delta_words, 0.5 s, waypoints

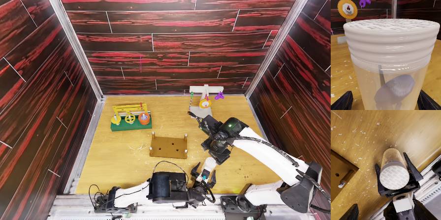R 211 698 295, -3 100 3, 59 4 -80, 70. L 214 846 285, 51 5 86, 86 1 -51, 78. Camera 885, -1 77 63, 100 1 0

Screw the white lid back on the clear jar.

R right 6 near 6 tipnear 1 tipright 1 open 1 L left 19 up 19 near 33 tipright 1 open 1
